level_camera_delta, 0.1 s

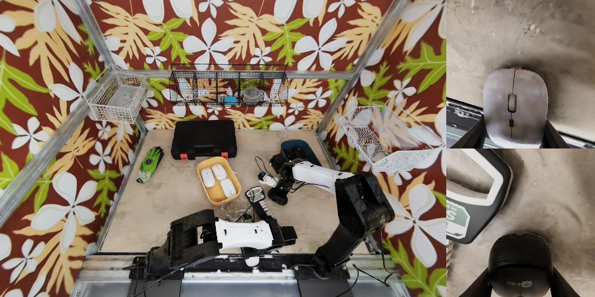R 263 772 332, 0 100 -1, 61 1 79, 60. L 109 772 105, -14 99 -3, 97 14 22, 55. Camera 795, 0 78 63, 100 0 0

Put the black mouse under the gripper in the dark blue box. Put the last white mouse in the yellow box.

R500496500500500500495 L501496500500500500495
